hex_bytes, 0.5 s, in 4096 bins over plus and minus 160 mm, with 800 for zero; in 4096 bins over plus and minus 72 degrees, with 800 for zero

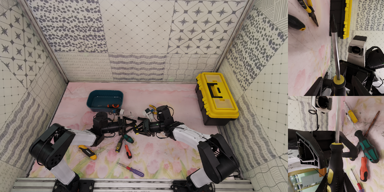R -30 759 370, -93 38 1, 38 92 7, 24. L -48 765 410, 96 15 24, 14 -99 5, 50. Camera 902, 1 78 63, 100 -1 0

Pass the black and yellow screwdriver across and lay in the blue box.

7FD8008057FD7FE7FBE2880080180280280180AF7A
